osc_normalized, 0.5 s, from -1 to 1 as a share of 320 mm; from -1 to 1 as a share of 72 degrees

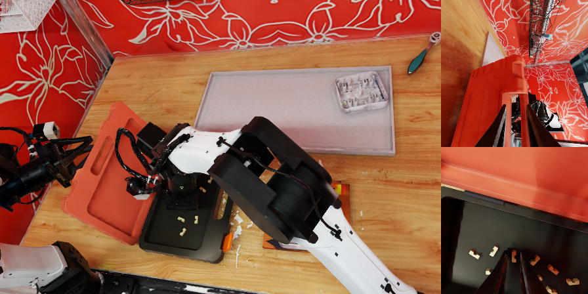R 209 146 23, -7 34 -94, 98 20 0, 21. L 250 309 195, 70 -70 -13, -1 -19 98, 32. Camera -92 -191 705, 53 32 -79, 19 -95 -26

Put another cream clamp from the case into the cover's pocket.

[0.001, -0.001, -0.001, 0.000, 0.000, 0.000, 0.54, 0.000, 0.000, 0.000, 0.000, 0.000, 0.000, 0.31]
